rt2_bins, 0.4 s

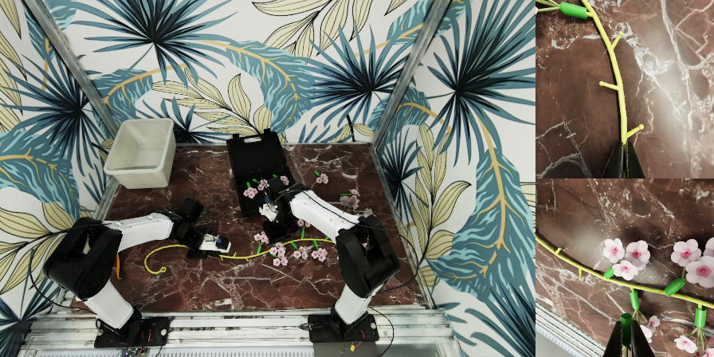R 244 -105 78, -12 27 -96, 42 -86 -29, 9. L 227 87 14, -13 -55 -83, -97 24 -1, 4. Camera -99 -74 880, 60 -2 -80, -2 -100 1

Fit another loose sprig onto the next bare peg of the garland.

0 102 152 120 132 141 129 246 128 128 128 128 128 128 255
